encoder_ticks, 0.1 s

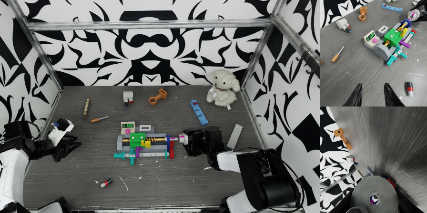R joints 10 85 23 25 -24 97, 330 -173 70, 64 54 -55, -64 -2 -77, 62. L joints 28 61 48 -54 51 64, 248 281 197, 55 -61 -58, -75 -66 -1, 30. Camera -130 -47 861, 64 -1 -77, -1 -100 0
2164,3016,2308,2337,1771,3149,62,2368,2744,2599,1433,2634,2775,30

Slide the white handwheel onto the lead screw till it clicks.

2168,3036,2305,2360,1773,3155,48,2368,2744,2599,1433,2634,2775,30
